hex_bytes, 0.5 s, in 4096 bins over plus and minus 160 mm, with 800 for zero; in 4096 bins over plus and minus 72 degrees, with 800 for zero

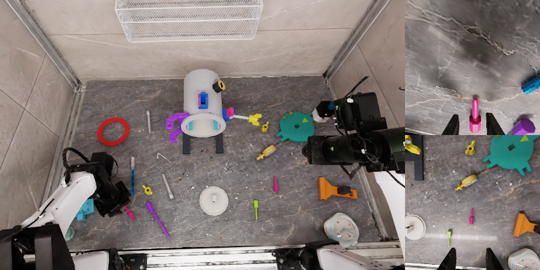R 291 564 239, -9 93 35, 100 8 4, 31. L -266 809 135, 16 97 -19, 75 0 66, 25. Camera 838, 0 89 45, 100 0 0

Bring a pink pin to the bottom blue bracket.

800800800800800800AB87CD7DE87780C7E07FEBC1
